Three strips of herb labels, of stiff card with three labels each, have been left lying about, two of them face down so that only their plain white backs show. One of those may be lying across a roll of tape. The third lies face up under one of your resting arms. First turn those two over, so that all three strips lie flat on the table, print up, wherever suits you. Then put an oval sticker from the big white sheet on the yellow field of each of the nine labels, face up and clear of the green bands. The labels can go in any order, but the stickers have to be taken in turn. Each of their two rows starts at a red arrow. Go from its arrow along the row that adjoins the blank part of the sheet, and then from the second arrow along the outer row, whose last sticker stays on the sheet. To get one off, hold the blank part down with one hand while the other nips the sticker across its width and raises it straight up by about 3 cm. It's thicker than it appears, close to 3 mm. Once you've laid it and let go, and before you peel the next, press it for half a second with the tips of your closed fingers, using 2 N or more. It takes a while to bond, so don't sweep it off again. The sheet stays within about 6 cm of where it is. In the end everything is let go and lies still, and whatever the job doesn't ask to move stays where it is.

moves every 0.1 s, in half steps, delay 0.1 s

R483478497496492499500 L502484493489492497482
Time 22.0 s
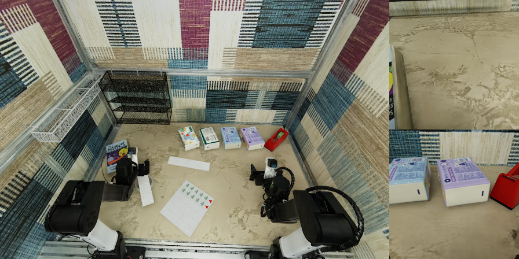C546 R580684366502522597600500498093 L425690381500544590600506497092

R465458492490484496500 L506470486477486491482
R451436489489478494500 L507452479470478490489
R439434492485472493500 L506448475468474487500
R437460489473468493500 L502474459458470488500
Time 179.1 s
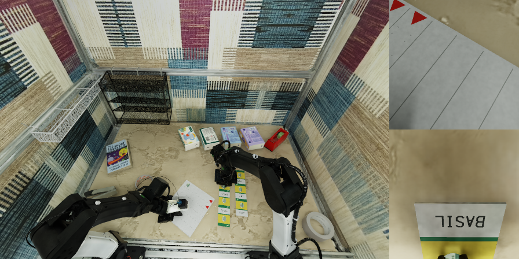C546 R534707349500600494599499486012 L484706316565576496494499400000

R501490504 L489512494496498507500
R501490504 L489512494496498507500
R501492501 L489512494496498507500
R501494499 L489512494496498507500
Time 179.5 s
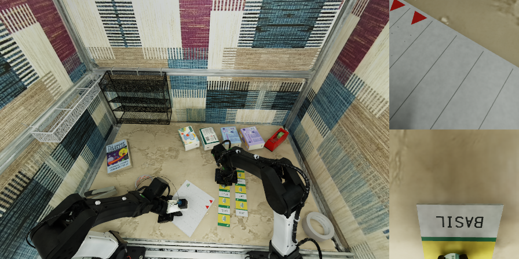C546 R534707350499600497599500485012 L484706316565576496494499400000

L489512494496498507500
L489512494496498507500
L489512494496498507500
L489512494496498507500
R501506499497500500511 L489512494496498507500
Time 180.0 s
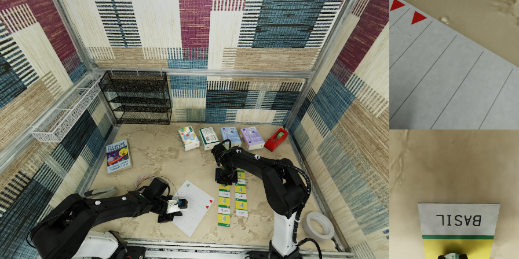C546 R534706350499600498599500485012 L484706316565576496494499400000

R500512500497500500511 L489512494496498507500
R500482500497500500508 L489512494496498507500
R500454500 L489512494496498507500
R499454501 L489512494496498507500
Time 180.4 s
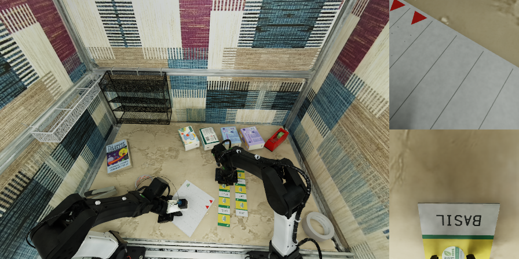C546 R535706350500600497599500486022 L484706316565576496494499400000

R497462506 L489512494496498507500
R499488504 L489512494496498507500
R499508501 L489512494496498507500
R499520504 L489512494496498507500
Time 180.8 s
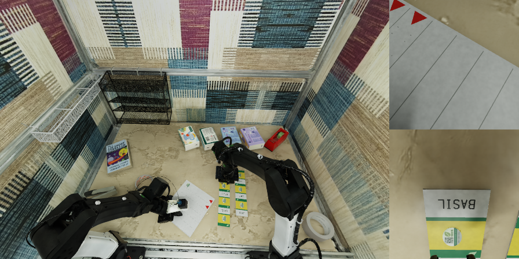C546 R535701350500600497599500486022 L484706316565576496494499400000

R499528504 L489512494496498507500
R497528503 L489512494496498507500
R499530501499500501478 L489512494496498507500
R499532501497500500478 L489512494496498507500
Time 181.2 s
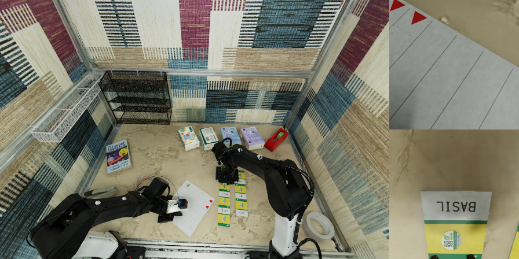C546 R535703350499600498599500486015 L484706316565576496494499400000

R500536500497500500492 L489512494496498507500
R499536501 L489512494496498507500
R500538500 L489512494496498507500
R500536500 L489512494496498507500
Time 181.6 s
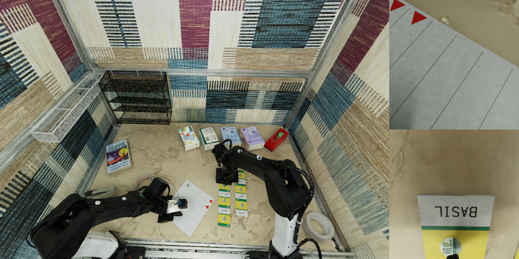C546 R535705349499600498599501486000 L484706316565576496494499400000

R499530501 L489512494496498507500
R499526501 L489512494496498507500
R499524501 L489512494496498507500
R500524500 L489512494496498507500
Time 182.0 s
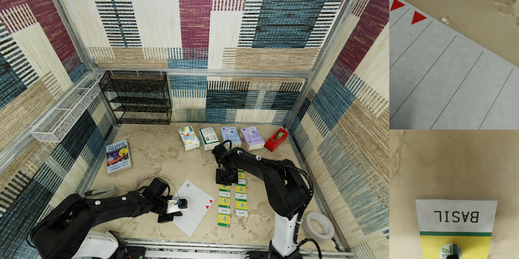C546 R535706349499600499599501486000 L484706316565576496494499400000

R500524500 L489512494496498507500
R501520499 L489512494496498507500
R501516499 L489512494496498507500
R501514499 L489512494496498507500
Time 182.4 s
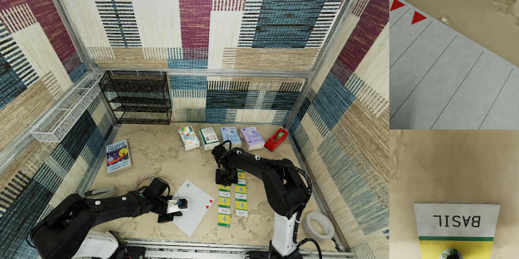C546 R535707349499600498599501486000 L484706316565576496494499400000

R501514499 L489512494496498507500
R501516499 L489512494496498507500
R501516499 L489512494496498507500
R501516499 L489512494496498507500
R501514499 L489512494496498507500
R501514499 L489482494496498507500
R501516499 L489452494496498507500
R501516499 L490422496497498506500
R500486500 L494414506499500496540
R500456500 L498412516503502486540
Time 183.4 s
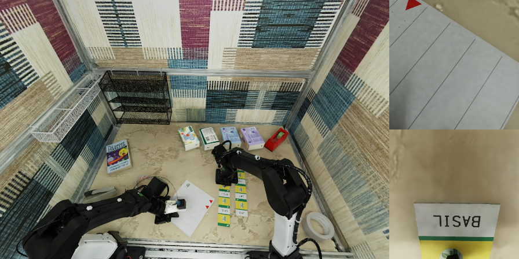C546 R535707349499600498599501486000 L480703314559580495496496400006

R500434500 L493424518502502482540
R499416501 L493426513503506477517
R512408486503508500540 L503420514507508473511
R524400471507518499540 L508418514509510472500
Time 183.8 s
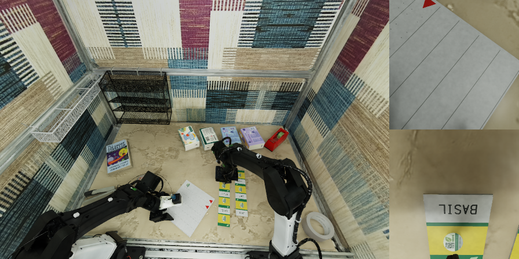C546 R535701350500600497599500486007 L475698316559581495501493400054

R533398462510524499540 L514420514510512470500
R539400460511528497517 L512422516510512470500
R543410455509532494509 L511422514510512470500
R545420454507532493500 L511422517512510472500
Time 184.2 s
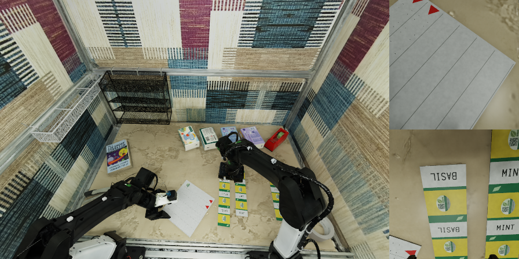C546 R538687346499600502597501478054 L472693317562578494500492400055

R546420453507534493500 L511420517513510470500
R547416451507534493500 L510420516513510470500
R546416453507534493500 L508422517515510472500
R545414454510534493500 L508422517515510472500
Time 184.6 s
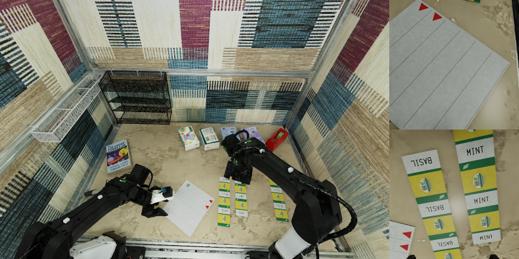C546 R544677340503600505594499465055 L470688318565575493500491400055

R540414461511532495500 L510424516515510472500
R539418465513530496500 L510426516513508473500
R532426469511526497500 L513430513515508475500
R529438472513522499500 L514432514515508475500
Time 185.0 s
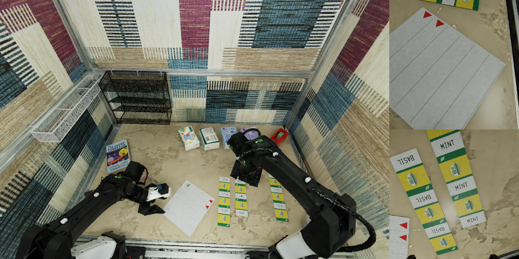C546 R548667335506600508588499453055 L468684319568573493499491400055

R526446478514518500500 L512436516515508475500
R521452482517516500500 L512436516513506476500
R517456486516514502500 L514440517514506478500
R514462489516514502500 L515442516514506478500
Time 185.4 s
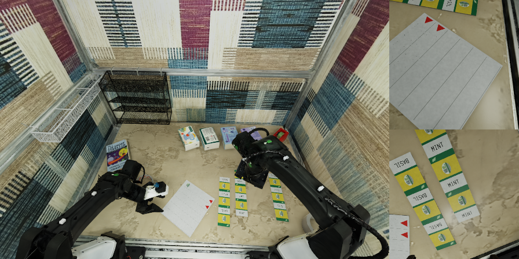C546 R551662332506599511585501447055 L467682319570571493499491400055

R514464489516512502500 L514444517514506478500
R513464490516512502500 L514444517513506479500
R514464489516510502500 L514444517513506479500
R513470490513508502500 L517448517513506479500
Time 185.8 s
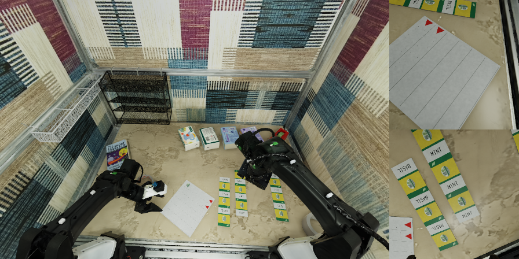C546 R553659331506599516582504443055 L466680319571570492498491400055

R510476493510506502500 L517452517513504479500
R509480494507506502500 L518452516514504480500
R507484496506506500500 L518454516514504480500
R506484494506504500500 L518454519514504480500
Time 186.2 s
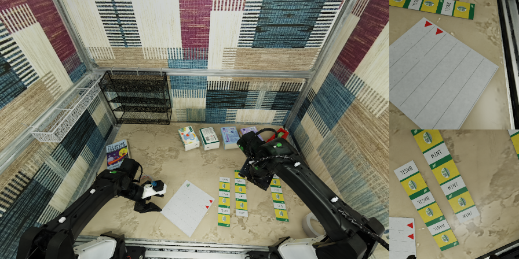C546 R553658331506598518581506442055 L466679319571570492497491400055

R504484496506504500500 L515458516513504482500
R506484497506504500500 L513468510510502487500
R504486499 L508482503506502492500
R501490501 L506492500
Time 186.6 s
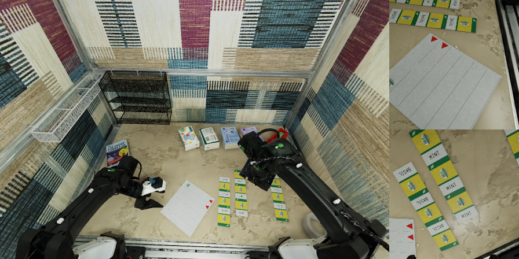C546 R554657330507598519580506441055 L468674321576565494496496400055

R500494503 L504496501
hold
hold
hold
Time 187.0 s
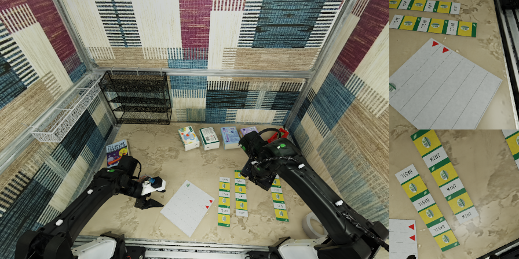C546 R554656331507598520580507440055 L468673321577564495495497400055

hold
hold
hold
hold
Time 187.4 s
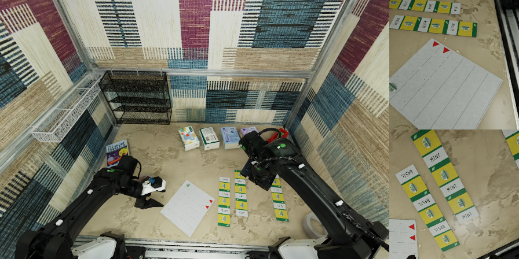C546 R554655331507598520580507440055 L468673322577564495495498400055

hold
hold
hold
hold
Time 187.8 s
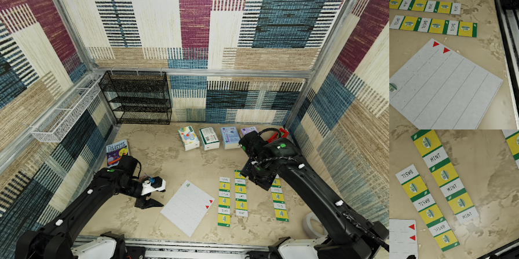C546 R554655331507598520580507440055 L468673322577564495495498400055

hold
hold
hold
hold
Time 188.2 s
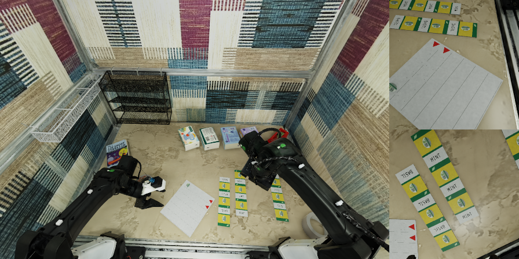C546 R554655331507598520580507440055 L468673322577564495495497400055

done
